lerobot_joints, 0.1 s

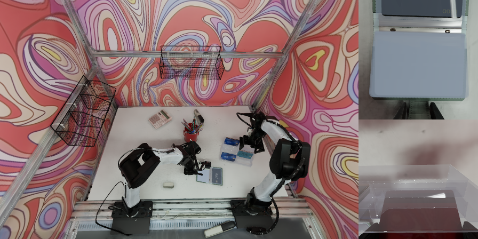R joints -9 101 76 -72 -1 6, 284 -346 97, -12 4 -99, -27 -96 0, 84. L joints -53 107 60 -25 19 43, 189 -32 19, -8 -43 -90, -99 14 2, 22. Camera -124 74 888, 63 -1 -77, -2 -100 1
{"right_j1.pos": -9.5, "right_j2.pos": 100.7, "right_j3.pos": 76.3, "right_j4.pos": -72.5, "right_j5.pos": -0.6, "right_j6.pos": 5.9, "right_grip.pos": 94, "left_j1.pos": -52.6, "left_j2.pos": 107.0, "left_j3.pos": 60.3, "left_j4.pos": -24.9, "left_j5.pos": 18.6, "left_j6.pos": 43.1, "left_grip.pos": 24}

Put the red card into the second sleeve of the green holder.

{"right_j1.pos": -9.5, "right_j2.pos": 100.7, "right_j3.pos": 76.3, "right_j4.pos": -72.5, "right_j5.pos": -0.6, "right_j6.pos": 5.9, "right_grip.pos": 88, "left_j1.pos": -52.6, "left_j2.pos": 107.0, "left_j3.pos": 60.3, "left_j4.pos": -24.9, "left_j5.pos": 18.6, "left_j6.pos": 43.1, "left_grip.pos": 13}
